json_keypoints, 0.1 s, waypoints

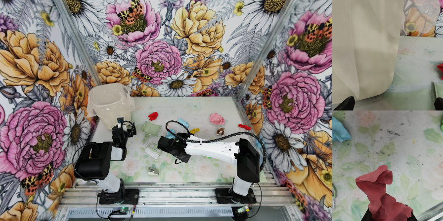R 188 -33 122, 30 -18 -94, -53 -84 -1, 33. L 395 319 114, 96 6 -27, 6 -100 2, 94. Camera -128 56 880, 64 0 -77, 0 -100 -1
{"right": {"points": [152.2, -11.2, 234.1, 202.6, -10.1, 122.0, 174.2, -54.9, 121.3]}, "left": {"points": [279.4, 312.3, 145.9, 398.4, 262.2, 114.9, 391.1, 375.7, 112.3]}}

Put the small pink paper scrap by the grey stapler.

{"right": {"points": [117.3, 14.9, 219.8, 164.0, 4.9, 109.3, 155.3, -13.1, 109.0]}, "left": {"points": [279.4, 312.3, 146.0, 398.5, 262.2, 115.0, 391.2, 375.7, 112.4]}}
